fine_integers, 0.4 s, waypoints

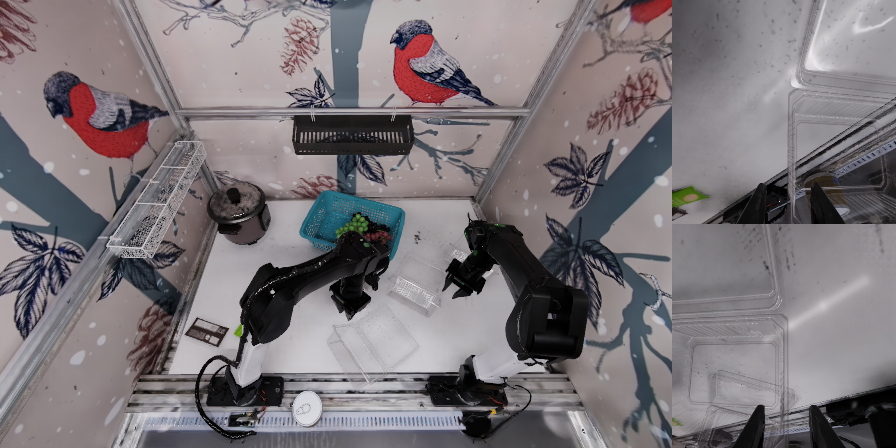R 241 -288 120, -13 27 -96, -65 -75 -12, 27. L 176 26 118, -26 11 -96, -72 -69 12, 26. Camera -126 53 880, 64 0 -77, 0 -100 0
24073,-28826,11989,-27414,9971,3208,2692,17624,2621,11798,28460,-12388,-4514,2597

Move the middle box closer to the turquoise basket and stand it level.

24087,-28720,11724,-27422,9991,3175,2602,16089,2853,7447,28416,-12538,-4545,2619
